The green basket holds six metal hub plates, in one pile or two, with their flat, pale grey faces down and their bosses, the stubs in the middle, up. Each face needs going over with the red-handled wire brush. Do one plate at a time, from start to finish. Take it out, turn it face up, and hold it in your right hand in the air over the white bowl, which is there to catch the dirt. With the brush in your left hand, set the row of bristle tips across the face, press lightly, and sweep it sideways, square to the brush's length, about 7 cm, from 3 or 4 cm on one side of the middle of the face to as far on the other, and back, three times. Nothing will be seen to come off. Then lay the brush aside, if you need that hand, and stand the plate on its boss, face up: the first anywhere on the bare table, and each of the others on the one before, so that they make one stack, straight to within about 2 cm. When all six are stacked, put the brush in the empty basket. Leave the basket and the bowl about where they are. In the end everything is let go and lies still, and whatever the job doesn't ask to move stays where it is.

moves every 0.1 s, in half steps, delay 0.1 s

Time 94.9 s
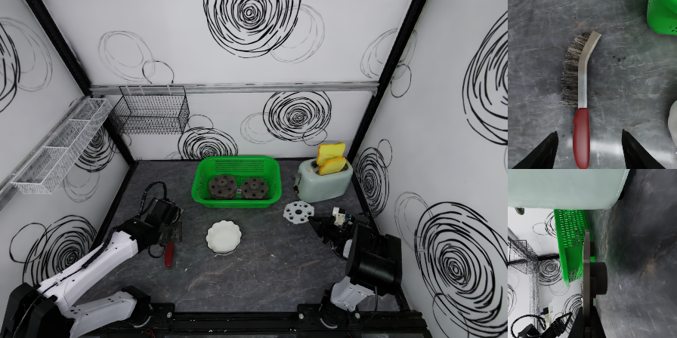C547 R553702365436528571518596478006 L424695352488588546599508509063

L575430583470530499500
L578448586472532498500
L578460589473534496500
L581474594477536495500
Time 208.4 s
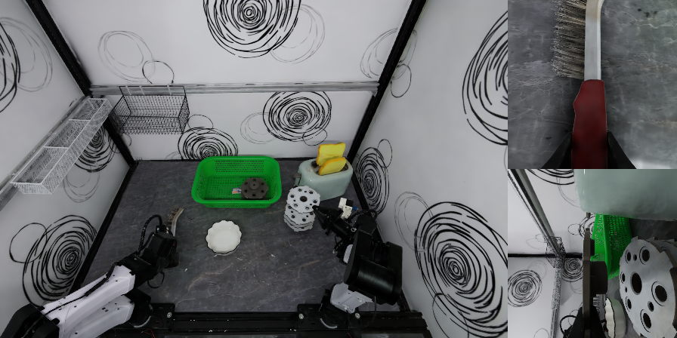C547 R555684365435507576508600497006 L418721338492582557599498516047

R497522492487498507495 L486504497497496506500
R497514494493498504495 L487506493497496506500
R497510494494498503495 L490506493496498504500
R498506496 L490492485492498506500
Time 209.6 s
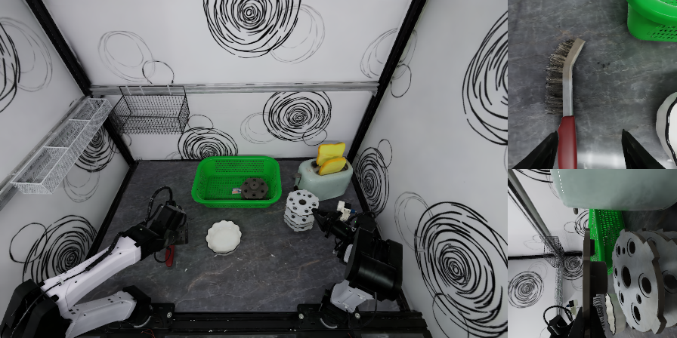C547 R555687364434509574504600492006 L431699353494583555600504504063

L621446579486540500500
L623460579483542500500
L622470575480542503500
L625478578482544502500
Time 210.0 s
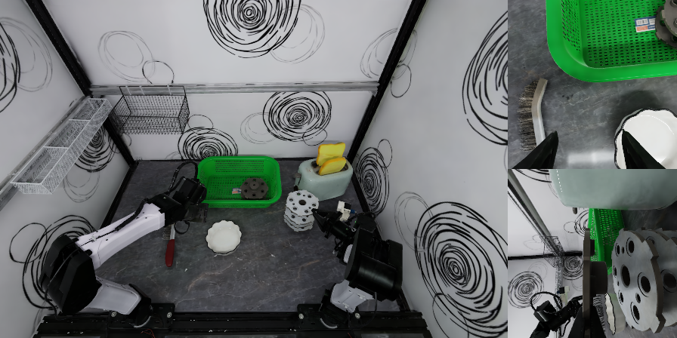C547 R554687364434509574504600492006 L449691370502586551599506487063

L628484578483544500500
L629496576487544499500
L630504575490546496500
L632516573494546494500
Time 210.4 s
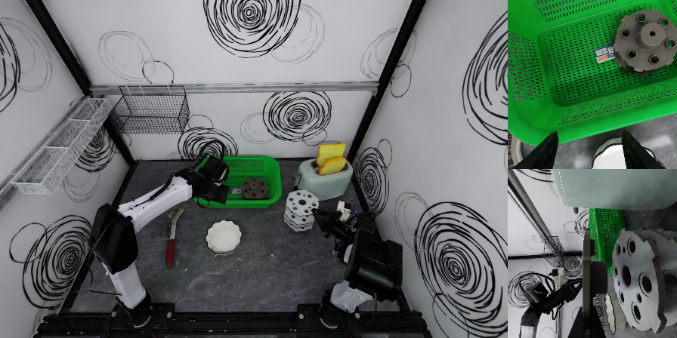C547 R554686364434509574505600492006 L469689387511587547595505469063

L633522575496546493500
L626528571497544492500
L622532567498542490500
L597530549500534489500
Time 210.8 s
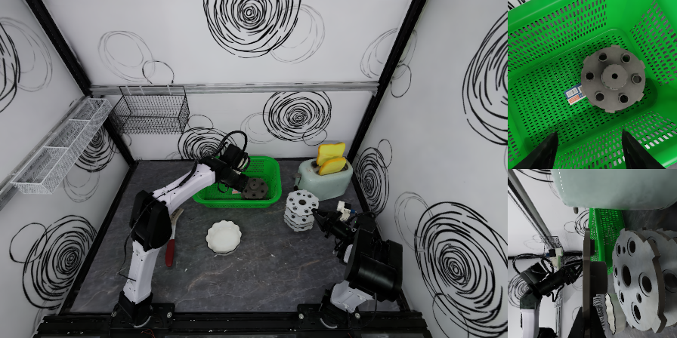C547 R554686364434509574505600492006 L487692403522586546588504452063

L579526536501526490500
L550518512498518493500
L537508499497514494500
L527504489496510496500
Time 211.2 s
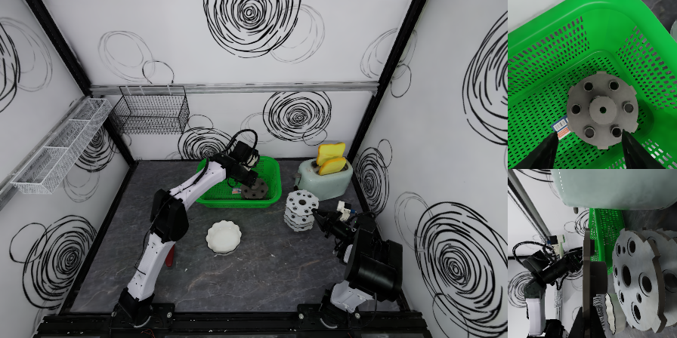C547 R554686364434509574505600492006 L494695409527584547584503446063

L524502490496510496500
L522508488496508496500
L521512487494508497500
L518512490494506497500
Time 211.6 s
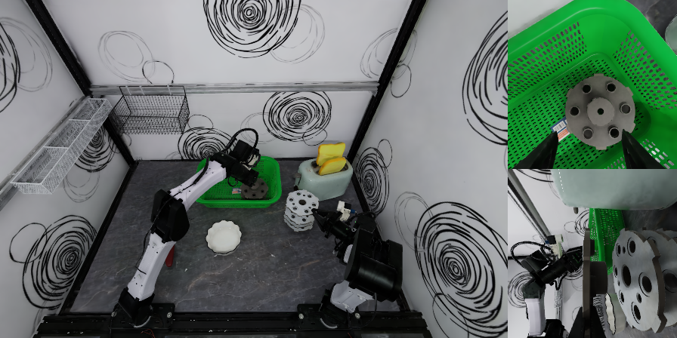C547 R554686364434509574505600492006 L495695409529584546583502444063

L513508493496504499500
L506502497
L500496500
L499494501
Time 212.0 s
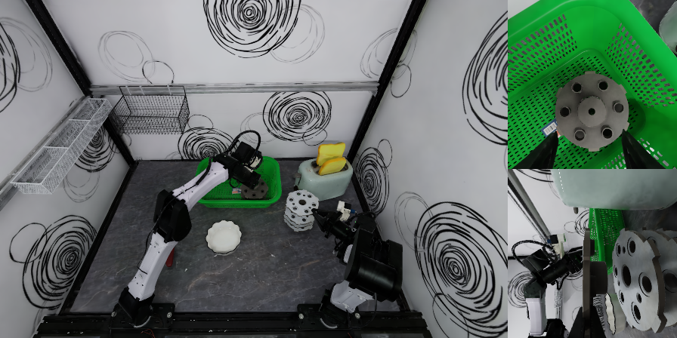C547 R554686364434509574505600492006 L497697407530585543582501442063

L499494501
L499494501
L499494501
L499494501
L499494501
L499494501
L499494501
L499494501
L500494500
L500494500
L500494500
L500494500
L500494500
L500494500
R501502501504502498495 L500496500
R501506501506502497495 L500496500
R501516501507502496495 L500496500
R504526504 L500496500
R506534503501502501495 L500496500
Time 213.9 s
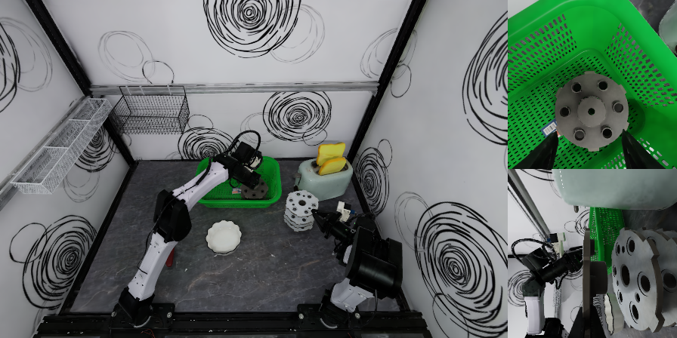C547 R554688364434508574505600493006 L497697407530585543582501442063

R504534501500504503495 L500496500
R504532498497504506495 L500496500
R504528498494504506495
R506516503496504504495
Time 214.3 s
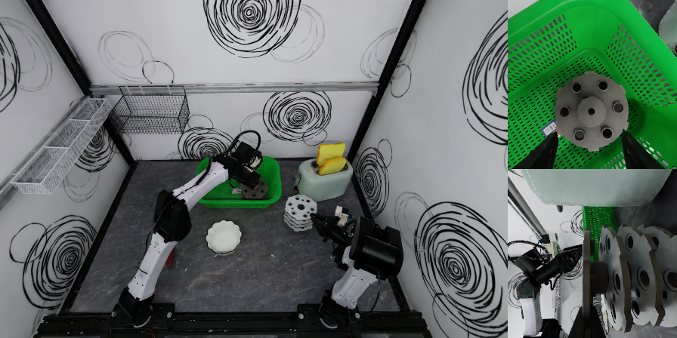C547 R554693363433508574503600492006 L497697407530585543582501442063

R507516501493504504495
R506508503497504503514
R506502503503502500512
R506502503503502500525 L507508510503500497500
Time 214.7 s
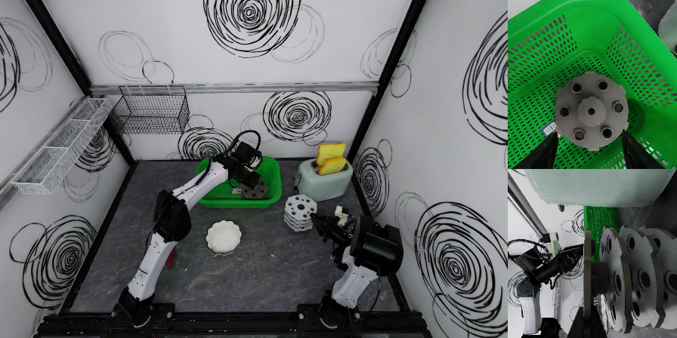C547 R554692363433506574505600496017 L497696407530585543582501442063

R507512504496504504515 L515522517
R507520504490506507509 L519542524503502497500
R507524504487506507500 L522566526
R507526504485506507500 L520584525
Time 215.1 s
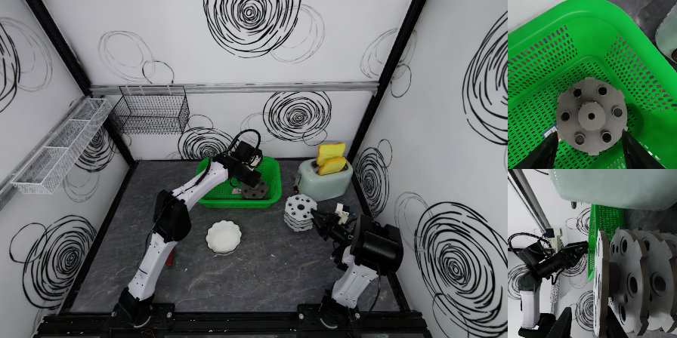C547 R554690363432504574507600500032 L499695410532582547582500442063

R507526504485506507500 L516604518
R507526504485506507500 L509602508493502504500
R507522504487506507500 L503598500492502506500
R506518503490504504500 L501582499492502506500
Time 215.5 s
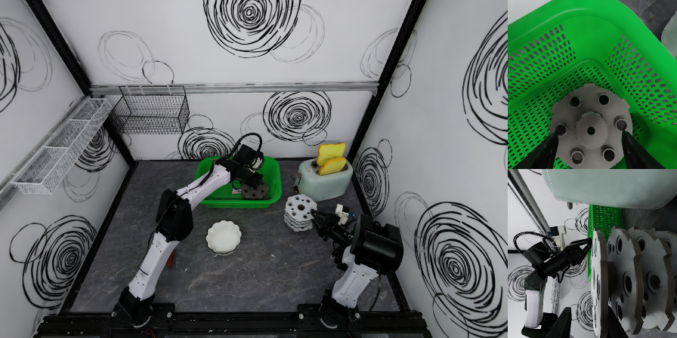C547 R554692363433505574505600497032 L500701411533582547582500442063

R506510503494504503500 L501572499492502506500
R504506501 L501562499492502506500
L501562499492502506500
L501562496492502506500
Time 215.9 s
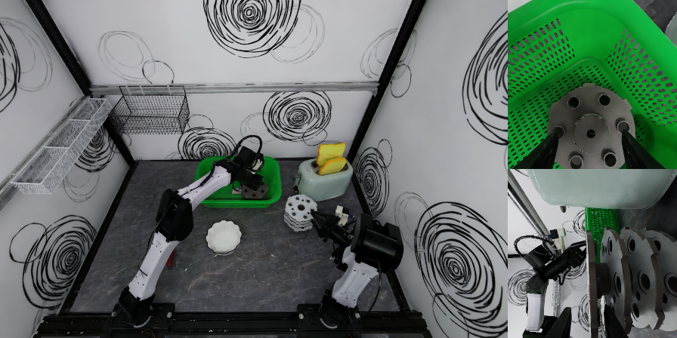C547 R554693363434507574504600494032 L500703412533582547582500442063

R517500485500506500500 L500564497492502506491
R533502471501510499500 L498558496492502506491
R550486459511516488500 L498542496493500504489
R554466455523518475500 L498518496496500502494
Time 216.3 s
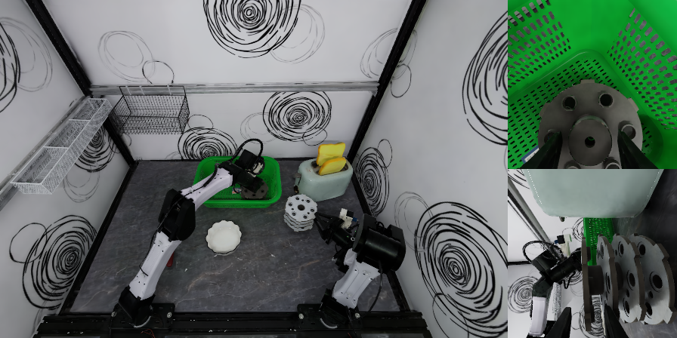C547 R560695362439508579502600492032 L500709411531584544581500442054

R515432473548506447500 L500500497500500500460
R474416492566494425500 L500494500500500500460
R435422504574484411515 L500494500500500500460
R425438509579484406515 L500494500500500500460
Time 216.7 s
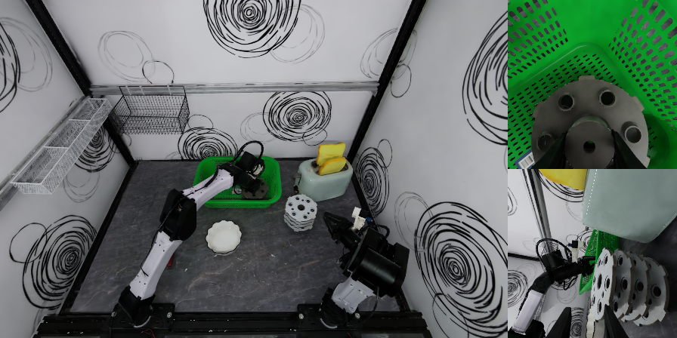C547 R563685358445502584527595515036 L500711411531585544581500442043

R422458509580488408508 L500494500500500500460
R421470510581490406500 L500494500
R415482508583492408500 L503458506508500494490
R414488506586494405500 L506424514515500490490
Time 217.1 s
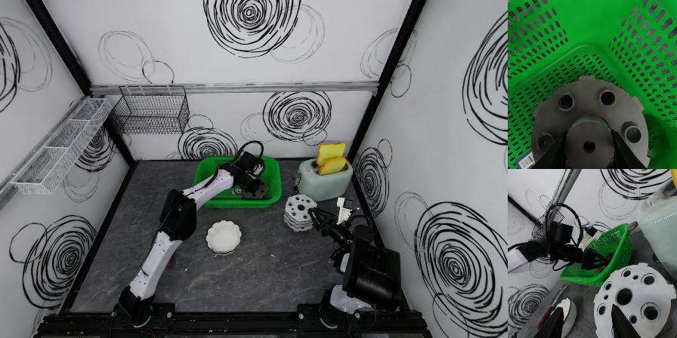C547 R547678359435497576562556555047 L500711411531585544581500442043

R412496502586494408500 L505372518524500481490
R412502502586496410500 L502318521533502474490
R412502496589494413500 L498258517543504469490
R411502492590494415500 L495204520554504461490
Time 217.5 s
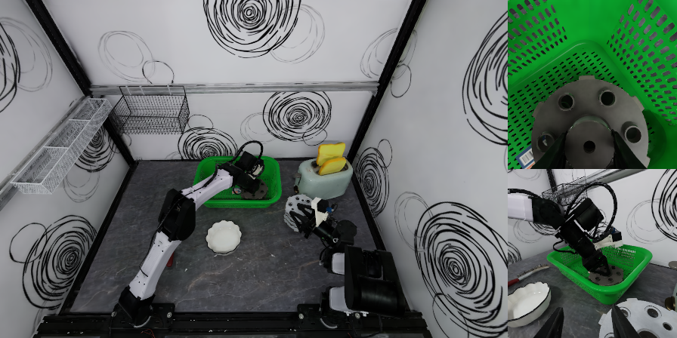C547 R531679359427497568568500573047 L500707409532584543581500441043

R411500486593494417500 L479212491550508465490
R409496485596492420500 L461250454542512474490
R410494481599490426500 L446324415525518485490
R409490479600488427500 L442386392513522495490
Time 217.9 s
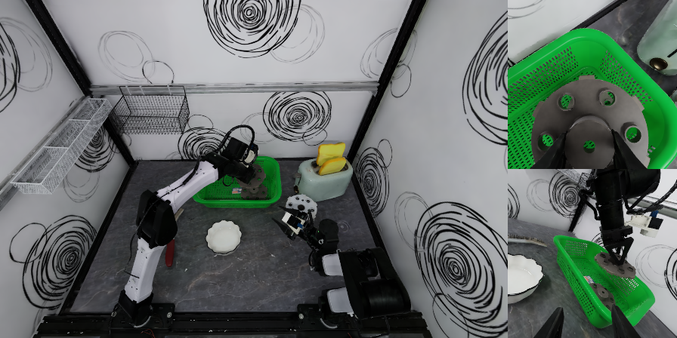C547 R515681355420498559550444566047 L494679402541576551578500437043

R407488475600486433500 L438430377504524501490
R407490472599484434500 L435450368502526504490
R412490468595482441500 L433448364501526501490
R413490467591480446500 L436440364504526498490
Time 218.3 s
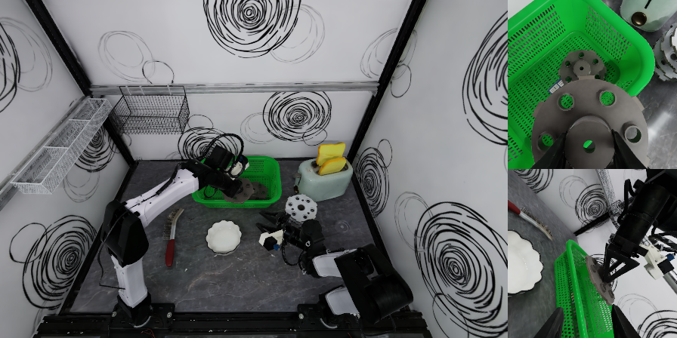C547 R501680350413499549523411539047 L482681382538584539571500430043

R426482468574482460500 L441434374507524496490
R437478470556482473500 L444438380506524494490
R464482482536490485500 L457446403507520493490
R481484491521496492500 L467456424508516491490
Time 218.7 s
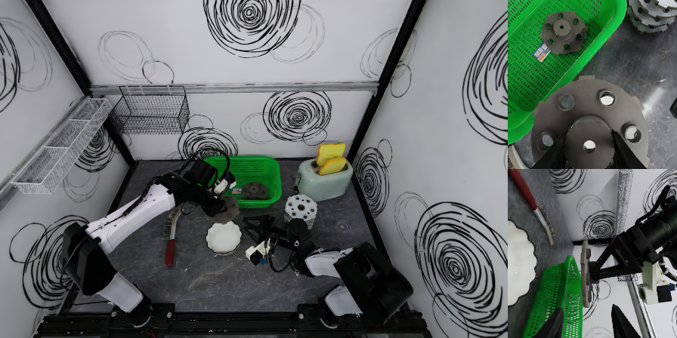C547 R490679345407501538501400506047 L468678358538588530563499422043

R493486496511498497500 L486462459510510490490
R493484496508498500500 L500462483511506488490
R493480496507498501500 L510460501512504487490
R493478496507498504500 L514460505514504486490
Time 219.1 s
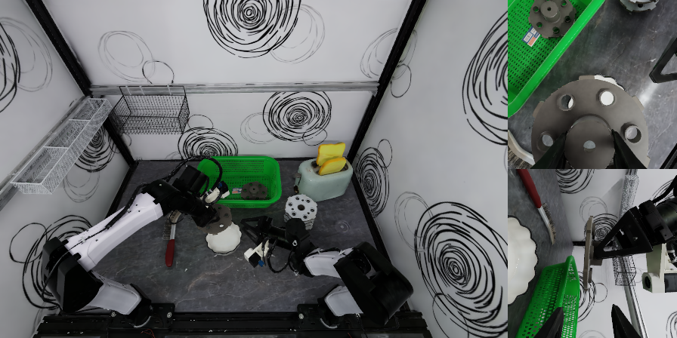C547 R490680345408503538498400503047 L465678353538589527560499420043

R493480496504498504500 L514460505514504486490
R496488496 L514460505514504486490
R499492499 L513462507512502487490
R500494500 L512470508511502488490
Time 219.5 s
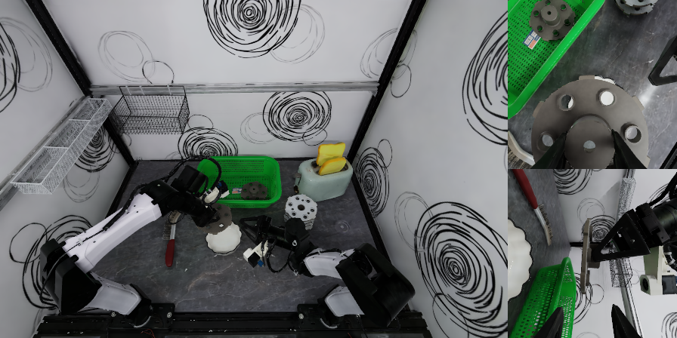C547 R489678345407501538499400501047 L465676352540587528559499420043

L510482507507500493490
L507492507
L503496506
hold
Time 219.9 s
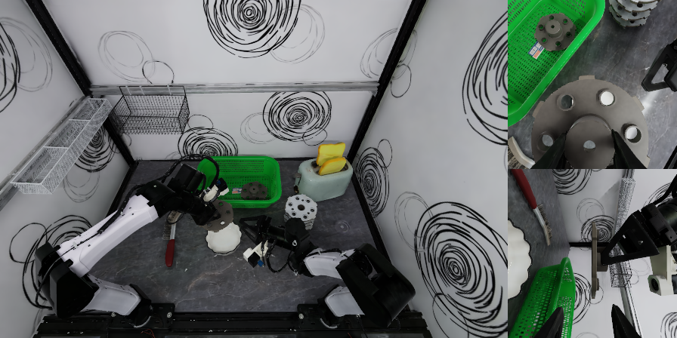C547 R489678345407501538499400501047 L467673353544584531559500419043

hold
hold
hold
hold
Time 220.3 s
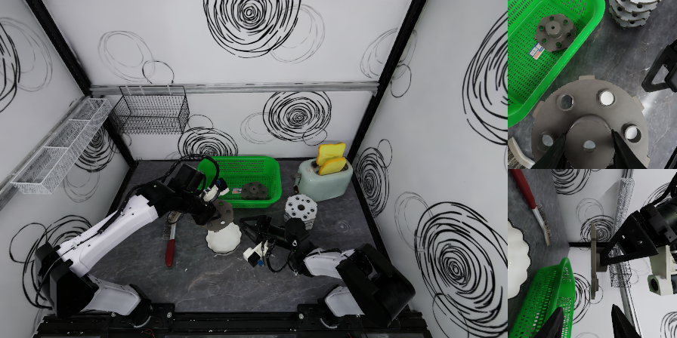C547 R489677345407501538500400501047 L467673353544584531559500419043

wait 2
R486498509500502500500
R473496516500504497500
R473500516
R473510516496504496500
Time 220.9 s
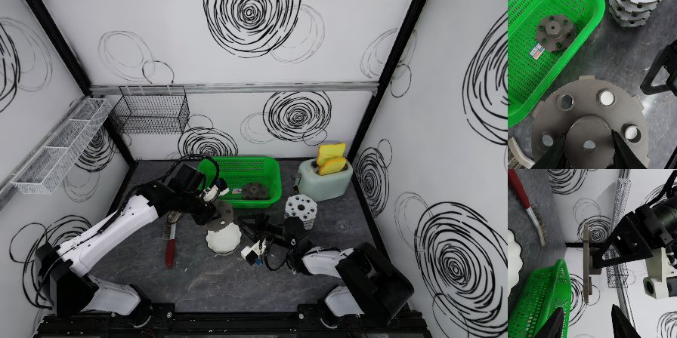C547 R485674346407498537502400498047 L467673353544584531559500419043

R478522515493504493500
R475522512493502493500
R478520512494502494500
R482522510496502493500
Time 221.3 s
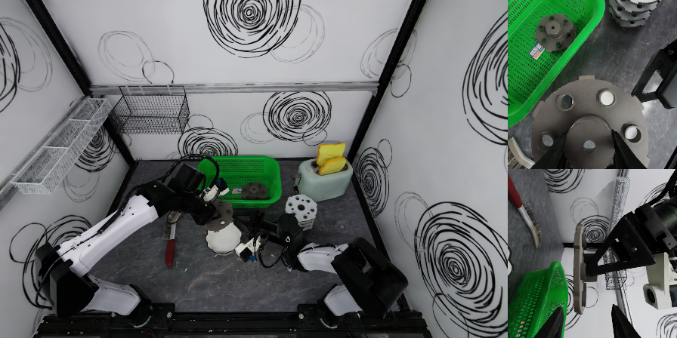C547 R482673347407498538502400498047 L467673353544584531559500419043

R483524509496502493500
R482520507496500493500
R480520506496500493500
R485522505496500493500
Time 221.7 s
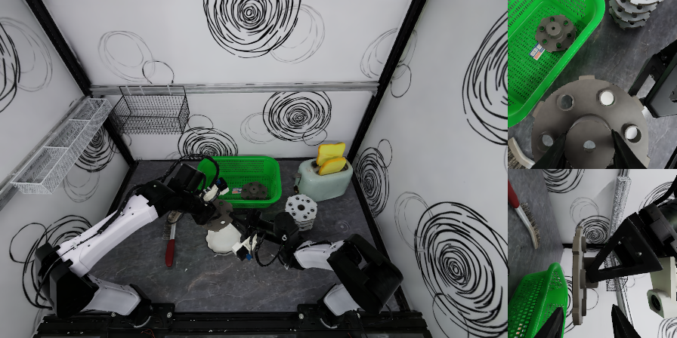C547 R479673349407498538502400498047 L467673353544584532559500419043

R489526503496500493495
R494528503496500493495
R496526502496500493500
R496522502497500494500
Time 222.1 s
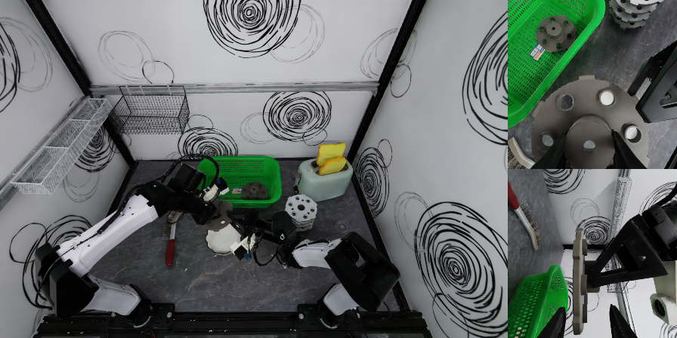C547 R479674349407499537501400499043 L467673353544584532559500419043

R496520502497500494500
R497518500
R499512501498500496492
R500506500499502499492
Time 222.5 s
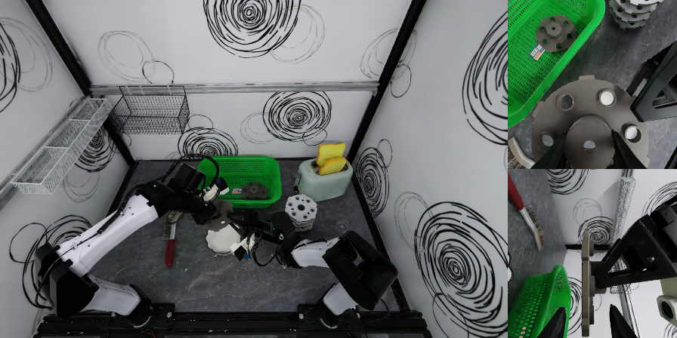C547 R478675349407501537499400500039 L467673353544584531559500419043

R500506500
hold
hold
hold
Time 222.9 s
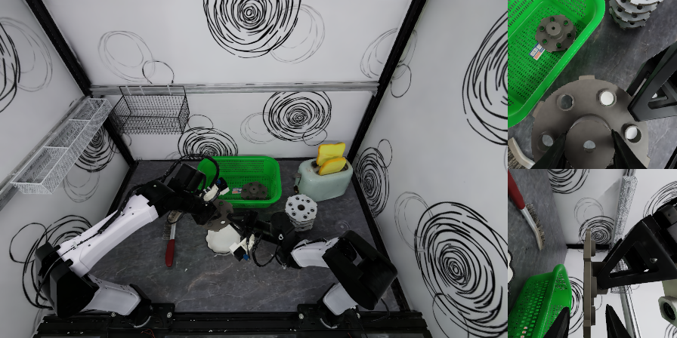C547 R478676349407501538499400500035 L467673353544584531559500419043

R501502499499500499465
R501502499500500500465
R501502499500500500486
R501502499499500499495
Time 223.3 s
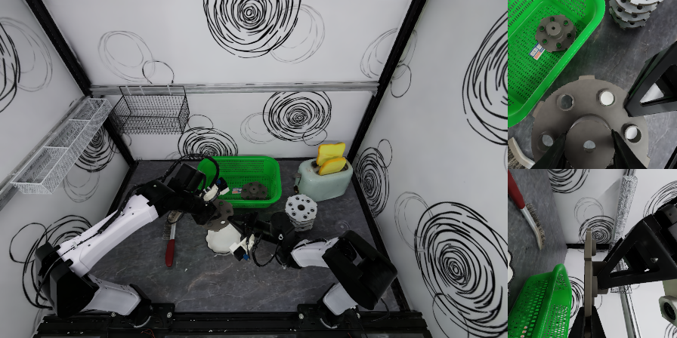C547 R478676349407501538499400500006 L467673353544584531559499419043

R501502499499500499495
R501502499499500499495
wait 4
L500502500501500501515
L500502500501500501515
L499502501501500501514
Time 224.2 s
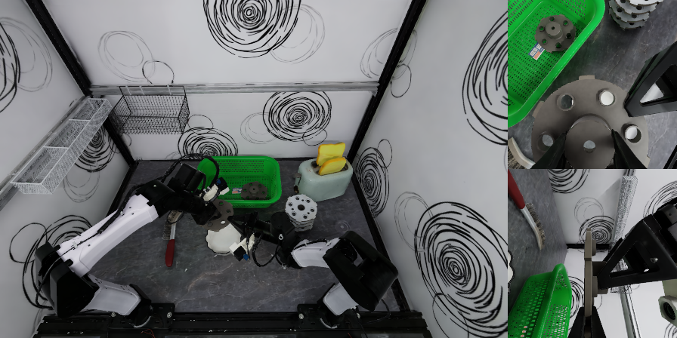C547 R478679349408506538495400504006 L468672354545583533559500419056

R499478501509498508495 L493510493
R494444506519498518495 L488520486493500507500
R493432507523498519495 L488520486492500506500
R493428504525498521495 L481498482489496509500
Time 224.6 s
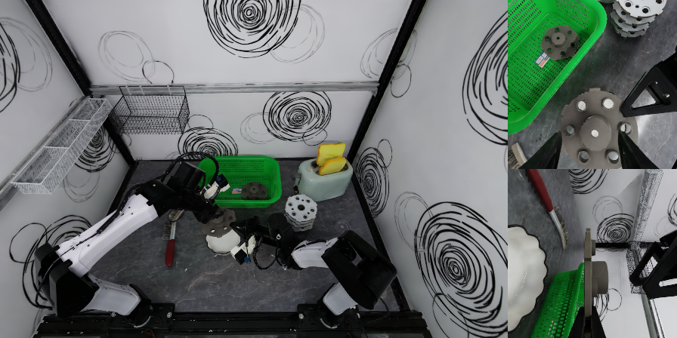C547 R479685348409514538490401511006 L468671355546582535559501419056

R493432504523498519495 L475478479489492509500
R493436504522498518495 L447470474496474504500
R494444503517498517495 L423474471501456499500
R496452502486498526495 L393512456501440499500
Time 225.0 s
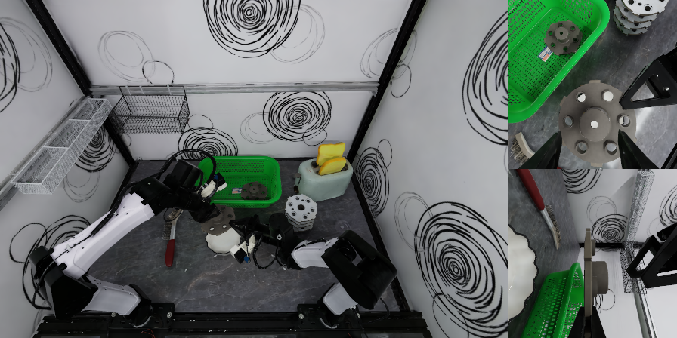C547 R479682349408509538493400507006 L464667353543583536564501423056

R499466499454500534495 L379546448501432499500
R500480497422500541495 L376576450499428499500
R503490497402500545495 L379584462500424500500
R504494496388500548495 L388584470503424497500
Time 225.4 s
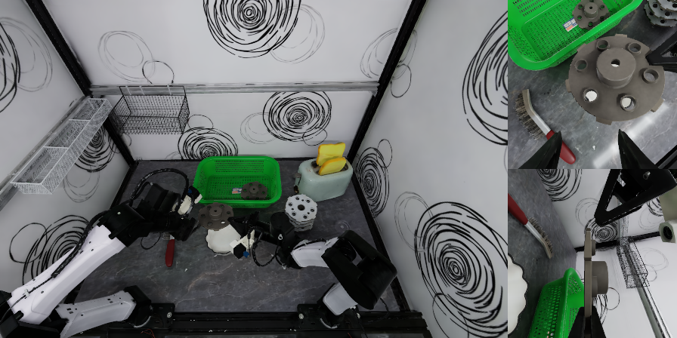C547 R478677348407502537508404526006 L447673342531582548583501444056

R507498496381500549495 L393586476504422496500
R508498497377500551495 L399594478503422494500
R511498497377500551495 L403598482503422494500
R511500497377502551495 L415602488503426494500
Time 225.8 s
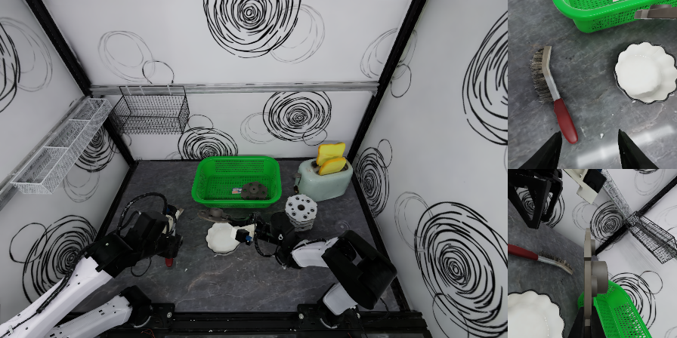C547 R477676347407502537527436572006 L431687335515581557597500475056

R513502495377502551495 L425604489501430496500
R513504495377500551495 L440592490500444500500
R515508495375500549495 L453580491499458501500
R517512494375500549495 L469546498501472501500
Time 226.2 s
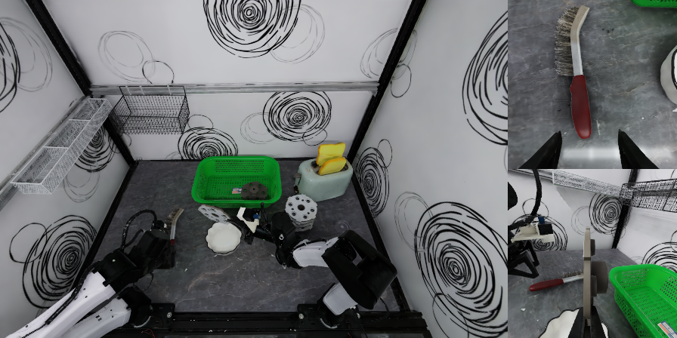C547 R477673347407499537537502593006 L420705331497582557600499506056

R517516494374500548495 L480524503501482501500
R515518493374500548495 L486506506504488501500
R517518494374500548495 L487506505503490503500
R517518494374500548495 L487508502502492504500
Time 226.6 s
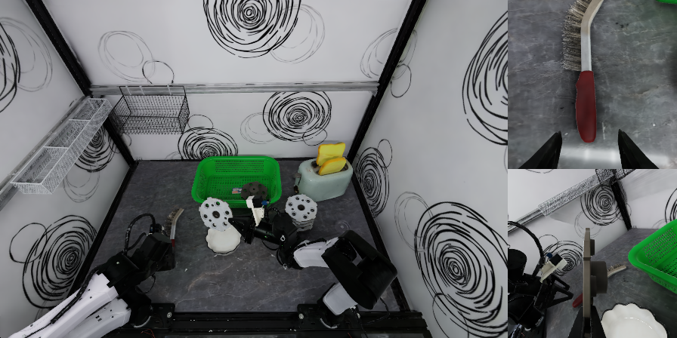C547 R478673346407499537529561574006 L419707331496582557599498511056

R517518497377500548495 L487508502499494504500
R517516497382500545495 L490508499499496504500
R517518497391500542495 L491508497
R514520497412500532495 L496506499
